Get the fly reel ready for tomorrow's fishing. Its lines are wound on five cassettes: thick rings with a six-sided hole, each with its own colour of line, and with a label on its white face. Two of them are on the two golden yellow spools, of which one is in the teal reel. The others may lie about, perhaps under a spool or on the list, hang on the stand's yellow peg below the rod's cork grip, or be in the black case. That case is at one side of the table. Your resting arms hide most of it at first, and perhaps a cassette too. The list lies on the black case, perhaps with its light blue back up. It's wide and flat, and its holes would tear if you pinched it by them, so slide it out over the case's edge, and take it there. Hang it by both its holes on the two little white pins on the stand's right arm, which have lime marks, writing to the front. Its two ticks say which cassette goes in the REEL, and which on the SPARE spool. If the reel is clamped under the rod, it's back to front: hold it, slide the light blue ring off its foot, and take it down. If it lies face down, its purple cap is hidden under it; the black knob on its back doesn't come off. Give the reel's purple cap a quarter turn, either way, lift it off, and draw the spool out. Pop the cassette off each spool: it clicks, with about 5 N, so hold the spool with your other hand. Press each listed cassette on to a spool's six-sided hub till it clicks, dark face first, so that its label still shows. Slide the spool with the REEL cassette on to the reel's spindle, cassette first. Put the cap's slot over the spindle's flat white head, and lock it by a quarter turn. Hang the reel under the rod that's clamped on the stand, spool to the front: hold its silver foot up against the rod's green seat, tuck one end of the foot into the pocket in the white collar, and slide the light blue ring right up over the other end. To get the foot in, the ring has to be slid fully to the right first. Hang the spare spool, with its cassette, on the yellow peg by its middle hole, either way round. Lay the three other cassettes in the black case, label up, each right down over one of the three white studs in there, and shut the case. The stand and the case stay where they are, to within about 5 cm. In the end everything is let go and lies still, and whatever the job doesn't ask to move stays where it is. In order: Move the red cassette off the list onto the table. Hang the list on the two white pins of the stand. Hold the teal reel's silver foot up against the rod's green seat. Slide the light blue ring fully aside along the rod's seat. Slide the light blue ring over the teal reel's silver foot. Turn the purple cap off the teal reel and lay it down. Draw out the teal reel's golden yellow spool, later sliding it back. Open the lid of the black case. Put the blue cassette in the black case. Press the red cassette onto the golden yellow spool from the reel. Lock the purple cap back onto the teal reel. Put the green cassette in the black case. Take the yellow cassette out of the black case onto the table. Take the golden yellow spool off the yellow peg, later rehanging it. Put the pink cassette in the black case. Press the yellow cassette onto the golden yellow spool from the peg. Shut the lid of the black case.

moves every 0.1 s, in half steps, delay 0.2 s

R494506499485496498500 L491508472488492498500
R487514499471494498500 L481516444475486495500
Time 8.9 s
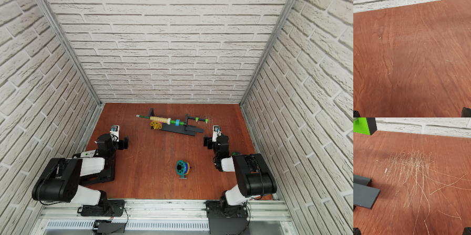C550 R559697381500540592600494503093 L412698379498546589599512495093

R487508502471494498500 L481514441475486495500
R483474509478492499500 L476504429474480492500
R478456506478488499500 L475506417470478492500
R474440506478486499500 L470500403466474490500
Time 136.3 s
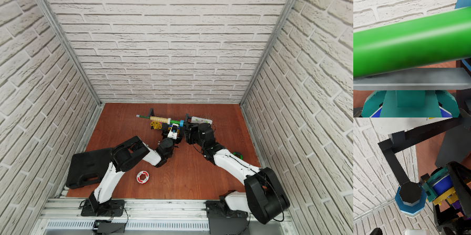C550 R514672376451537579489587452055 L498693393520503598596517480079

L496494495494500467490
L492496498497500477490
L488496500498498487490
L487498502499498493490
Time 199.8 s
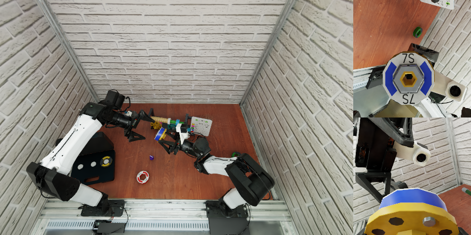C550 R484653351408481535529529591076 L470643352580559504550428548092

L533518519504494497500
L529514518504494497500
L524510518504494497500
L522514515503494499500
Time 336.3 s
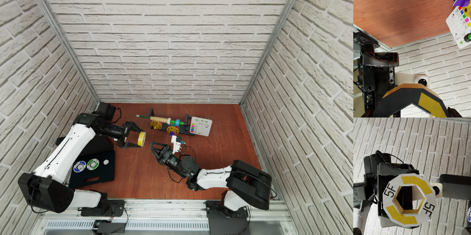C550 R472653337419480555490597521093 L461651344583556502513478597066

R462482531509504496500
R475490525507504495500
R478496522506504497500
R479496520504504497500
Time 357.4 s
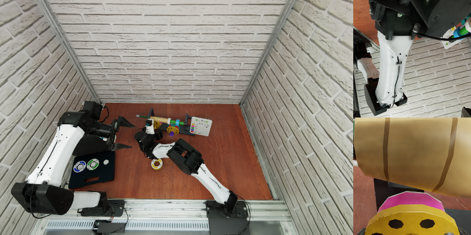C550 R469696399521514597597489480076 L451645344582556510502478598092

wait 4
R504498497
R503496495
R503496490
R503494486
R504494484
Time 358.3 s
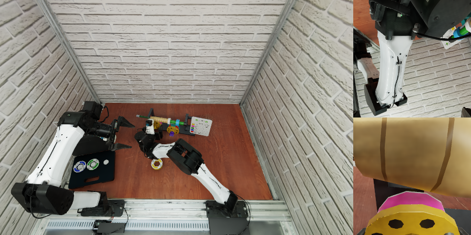C550 R469696399521514597597490480076 L451645344582556510502478598092

R505494480
R503494474
R501496473
R500496472
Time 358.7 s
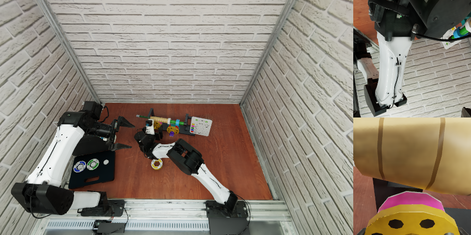C550 R469695398522514597597489479076 L451645344582556510502478598092

R498496471
R500496472
R498498471
R498498471
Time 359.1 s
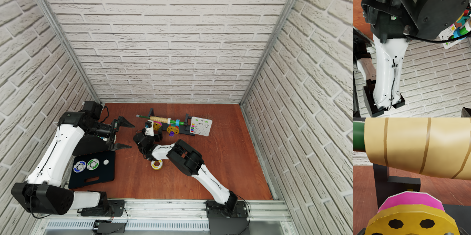C550 R469695395522514596597489479076 L451645344582556510502478598092

R498498471
R498498471
R498498471
R500498472
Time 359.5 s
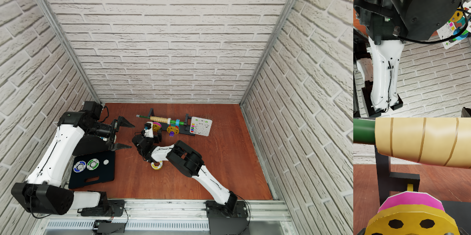C550 R468695392523514596597490479076 L451645344582556510502478598093

R498498471
R499498469
R499498469
R499498469
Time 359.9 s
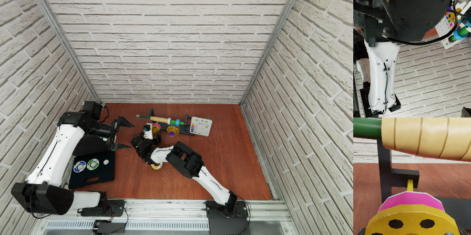C550 R468695389523514596597490479076 L451645344582556510502478598093

R500498472
R500500472
R498498471
R496498470
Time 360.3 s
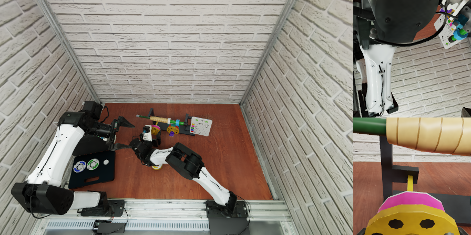C550 R467695386522514596597490479076 L451645344582556510502478598093

R495498472
R497496477
R498490487
R498484492
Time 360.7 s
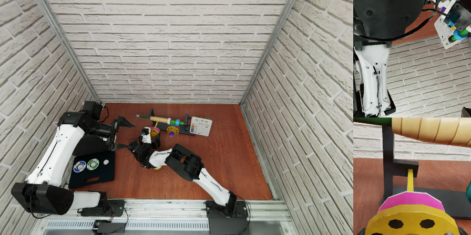C550 R467696383523515596597486479076 L451645344582556510502478598093

R497482494502498505500
R497482494503498506500
R494480494503498506500
R493478496503498506500
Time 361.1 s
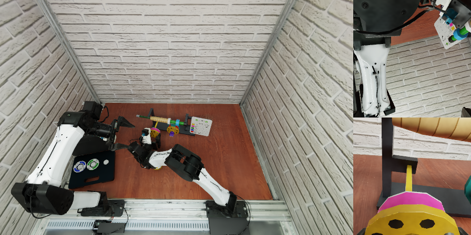C550 R467697383523515596597485479076 L451645344582556510502478598093

R490476497504498509500
R492480498503500506500
R496488500502500505500
hold
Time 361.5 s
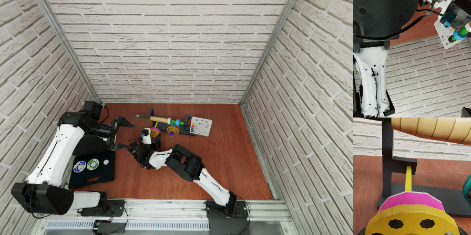C550 R467695382523515596597487479076 L451645344582556510502478598093

hold
hold
R494500490500500500500 L502502501512508500500
R489498478502498501500 L505504503523516499500
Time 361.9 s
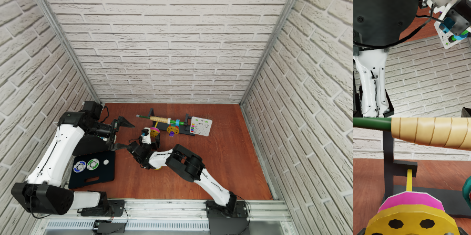C550 R466694382522515596597488479076 L451645344582556510502478598093

R488484456504486505500 L508510502536526497500
R486470439505472507500 L512514502544532495500
R494460437506458510500 L513516501547536494500
R492450449508448514500 L515516502550536494500
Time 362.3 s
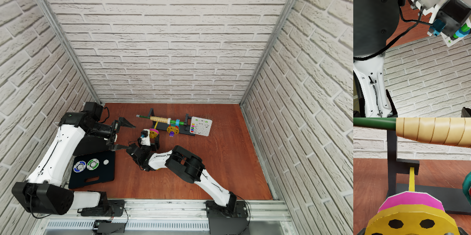C550 R466694376518514597598489484076 L452647344583555509511469594093

R490448460509444517500 L515514502550538494500
R488452464510442515500 L515516502550538494500
R483454461511438513500 L515516502550538494500
R483454456511436513500 L516518500550536494500
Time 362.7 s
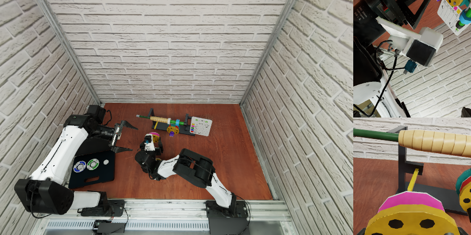C550 R468687368495513599600495506076 L453650344585552506524451584093

R483454453511436513500 L516518500550536494500
R484450454512436516500 L516516500550536494500
R485450453512436516500 L515518502542534494500
R488452452513436514500 L515520502535530495500
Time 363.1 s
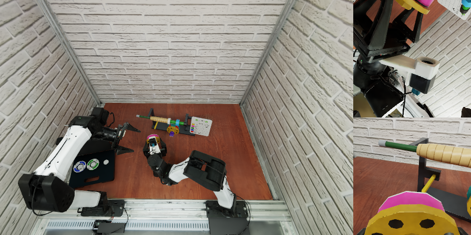C550 R469681360467509594594500533076 L455654343587550502536435567093

R491452451513436514500 L512512500525522496500
R489454446513434514500 L507504499518514496500
R491454442514434512500 L505496498514508496500
R492454441514436512500 L505496498509506496500
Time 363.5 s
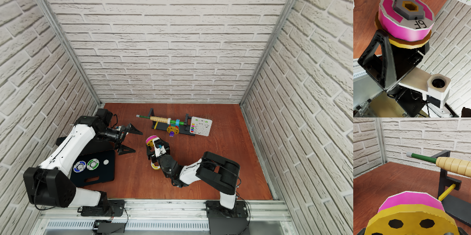C550 R470675355444504583583505556076 L456657343587549498542428555093

R489466455511450509500 L504496500506504497500
R491468456511454509500 L504496500505504496500
R492474457509456508500 L504496500504504497500
R499478458509458508500 L504498500
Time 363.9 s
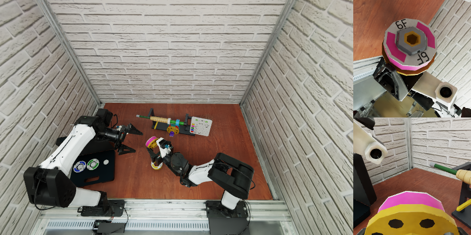C550 R471669350427498568568507573076 L456657343587549498542426553093

R498482467508468507500
R495482468508470507500
R498484471508472507500
R501484473508474507500
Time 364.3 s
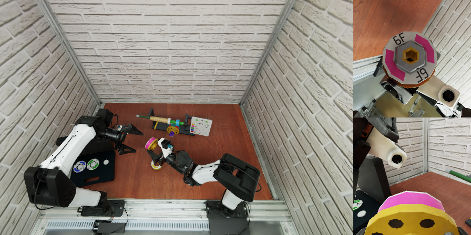C550 R471667346419496558558507581076 L457657343588548497543425551093

R504482472508474507500
R503482470507474508500
R504484472505476507500
R501490478506480506500
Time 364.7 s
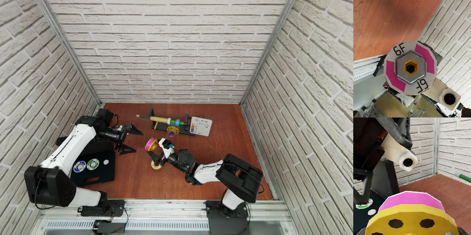C550 R472665344414494551550507586076 L457657343588548497543426552093

R501494482504486505500
R499498486505488503500
R500498488503490502500
R501498489505492503500
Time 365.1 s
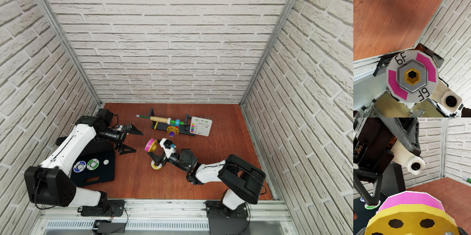C550 R472664343412492547546507588076 L457657343588548497543426552093

R503498490505492503500
R502498492503494502500
R500500496
hold
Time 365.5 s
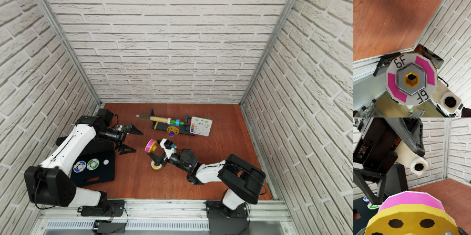C550 R472663342411491544544506590076 L457657343588548497543425551093

hold
R499506502
R501508503
R501508503
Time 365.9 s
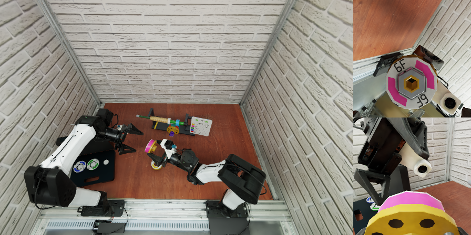C550 R472662341410489543542506591076 L457657343588548497543425551093

R499508502
R499508502
R499506502
R499506502
R499506502
R499506502
R500504500
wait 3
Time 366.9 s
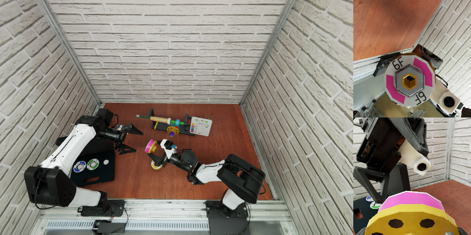C550 R472663341410490543542506590076 L457657343588548497543425551093

L508504509501494498500
L519508520504490497500
L535516515503490495500
L542522507503490495500
L530514503502492497500
L525510505504492497500
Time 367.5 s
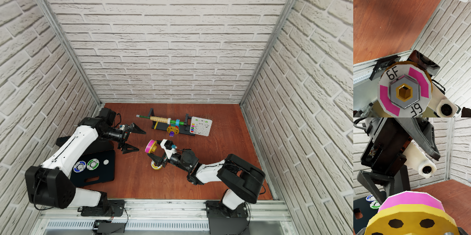C550 R472663341410490543542506590076 L461659345589546499540425553093

L520512505504494500500
L518518496
L516516495
L511514497503496502500
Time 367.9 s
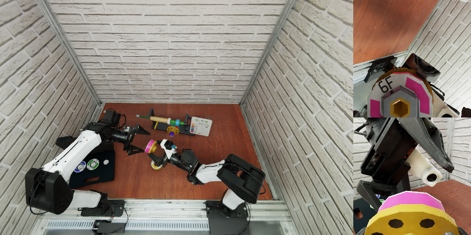C550 R472663341410491543542506590076 L466661345589545499538425554093

L509512496504496500500
L508512493
L509512492503498502500
L509512492
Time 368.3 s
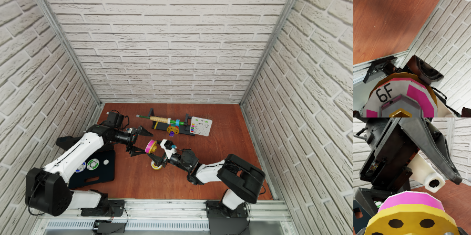C550 R472664341410491543542506590076 L468663344590545499538425555093

L506510494
L500510496
L497506498505498503500
L495504497505498503500
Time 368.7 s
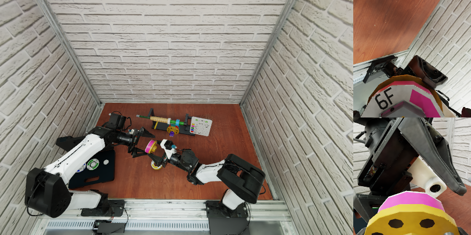C550 R472664341410491543542506590076 L470664343589545498538426555093

L495504497505498503500
L495504497505498503500
L496504495
L497504498
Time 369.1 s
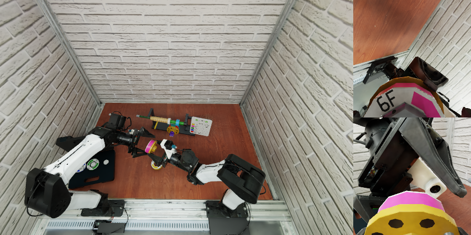C550 R472663341410491543542506590076 L470664343589545499538425554093

hold
hold
L500502500500502500494
L500502500500502500494
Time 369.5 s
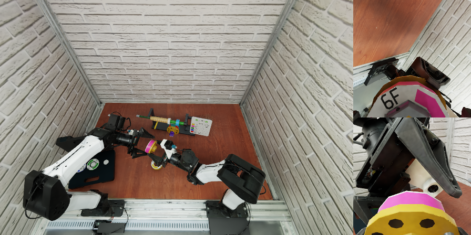C550 R472663341410491543542506590076 L470664343589546500539425554093

L500502500500502500488
L500502500500500500488
L500502500498500499488
L500502500498500499488
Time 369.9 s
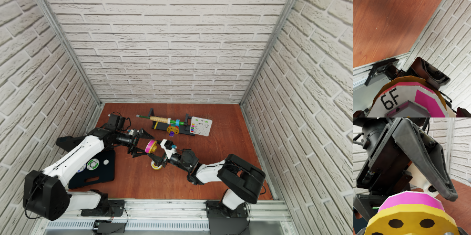C550 R472663341410491543542506590076 L469664343589546500539425553078

L500502500498500499488
L500502500498500499488
L502500501500500500488
L502500501500500500494
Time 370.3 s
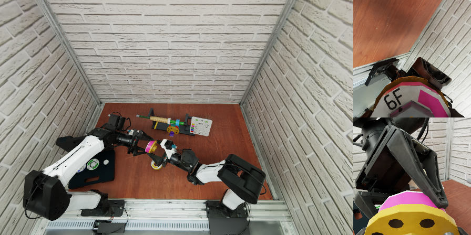C550 R472663341410490543543506590076 L469664343589546500539425553066

L500500500500500500494
L502500501500500500494
L502500501500500500504
hold
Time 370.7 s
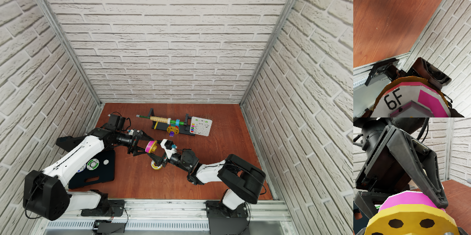C550 R472663341410490543543506590076 L469664343589546500539425553066

hold
R500506500 L496502507502498501500
R502512501497500496500 L491504516504494505500
R503516499 L486504520506492506500
R503520499 L485504522506492506500
R504520497496500495500 L483502522506492506500
R505522498496500495500 L477502524508492507500
R503518499 L478500519504494505500
R503512499497500496500 L476496514503498502500
R498502499500500500500 L484492505500502500500
R496492500 L488486498499506497500
R496490500503500504500 L485484498497506496500
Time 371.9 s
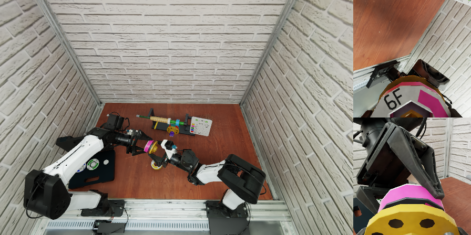C550 R472665341410492543543507590076 L467665344588547501539425553066

R496488503 L481482501497506496500
R497488505 L479482504499502497500
R497488505 L480482507
R497488505 L482482511
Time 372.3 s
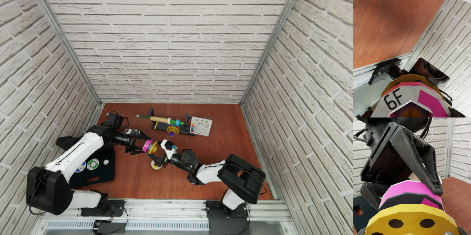C550 R472665341410492543542507590076 L465665345588547499540425553066

R497488505 L489482508
R497488505 L493482505
R497490505 L496482500
R498492503 L497482501
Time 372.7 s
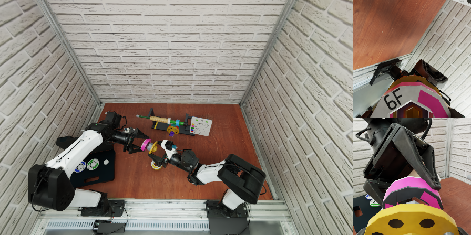C550 R472664341410492543543506590076 L463665346588547499541426553066

R498496503 L498482503
L498482503
L498484503
R500504500 L499490502
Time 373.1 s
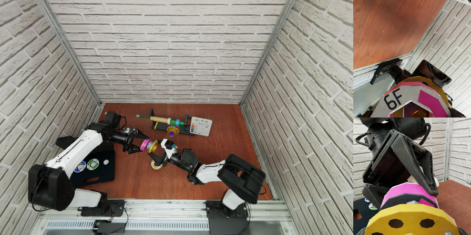C550 R472663342411490544543506590076 L463664346588547499540425553066

R500506500 L501496498
R500506500
R500506500
R500506500
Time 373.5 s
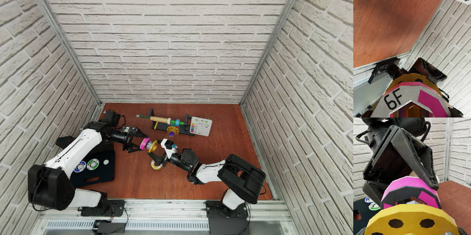C550 R472663342411490544543506590076 L463663346589546499539425553066

R500506500
R500504500
hold
hold
hold
